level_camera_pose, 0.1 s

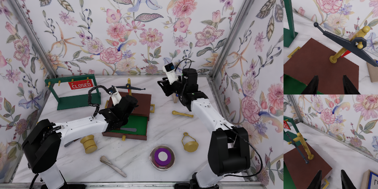R 102 612 601, -58 36 73, 79 0 62, 32. L -96 689 537, -6 44 89, 88 -40 26, 41. Camera 865, 0 77 64, 100 0 0
R526653400442536573579500562032 L476672384494544589588460526041

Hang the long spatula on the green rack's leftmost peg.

L471677379489562578580459544042
